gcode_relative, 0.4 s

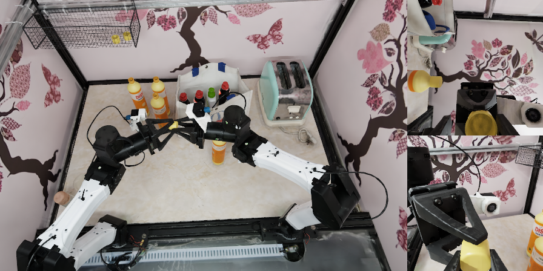R 266 67 326, 20 98 -2, 98 -20 -2, 27. L 266 87 323, 47 -88 -3, 4 -1 100, 42. Camera -136 -8 962, 50 -1 -87, -4 -100 -2

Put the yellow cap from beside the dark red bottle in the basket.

T1 G91 G1 X0.0 Y0.0 Z0.0 A0.0 B0.0 C0.0 S0.0
T2 G91 G1 X-0.4 Y0.0 Z0.0 A-0.2 B-0.1 C-0.1 S34.6
